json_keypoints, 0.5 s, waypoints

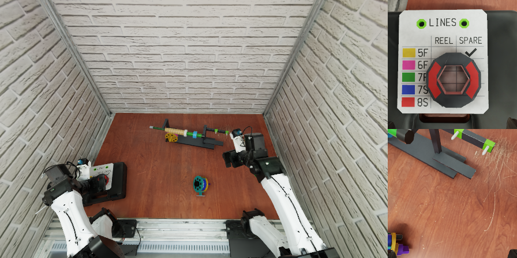R 269 -237 235, 63 22 -74, 33 -94 0, 93. L 157 400 143, 47 13 -88, 23 -97 -2, 93. Camera -112 -58 881, 63 0 -78, 1 -100 0
{"right": {"points": [193.2, -263.4, 323.7, 250.3, -183.2, 234.8, 287.8, -289.8, 234.6]}, "left": {"points": [101.6, 384.7, 248.5, 170.2, 344.7, 142.3, 144.7, 454.8, 144.5]}}

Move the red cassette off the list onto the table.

{"right": {"points": [193.0, -263.2, 323.3, 250.3, -183.2, 234.3, 287.6, -289.9, 234.3]}, "left": {"points": [101.6, 384.9, 240.5, 170.1, 343.0, 134.9, 145.3, 453.2, 135.5]}}
